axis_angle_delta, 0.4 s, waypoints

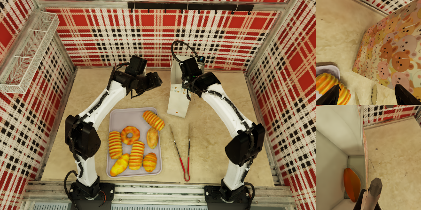R 451 -156 261, 67 -19 -72, -28 -96 0, 2. L 446 39 240, 49 -47 -73, 3 -83 56, 77. Camera -125 15 970, 53 0 -85, 2 -100 1

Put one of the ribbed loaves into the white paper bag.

right gripper: 0.0
left position: -2.7 2.1 -6.7; rotation: 0.26 0.83 0.49 17.3; gripper: 8.3
